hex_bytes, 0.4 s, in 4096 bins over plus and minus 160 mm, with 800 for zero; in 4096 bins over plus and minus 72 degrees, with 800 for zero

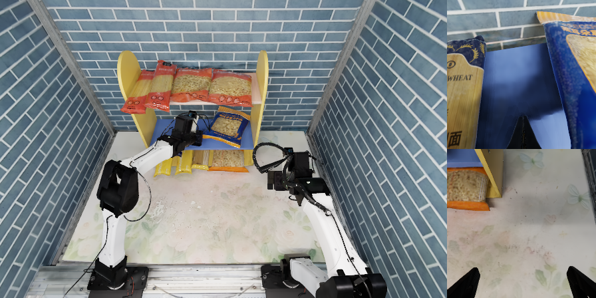R 228 682 424, 0 79 62, 100 0 1, 92. L -120 714 685, 28 58 77, 96 -9 -27, 0. Camera 881, 0 77 64, 100 0 0

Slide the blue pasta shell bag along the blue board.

8008008008008008000008088BB82A8097FC7FDFFF
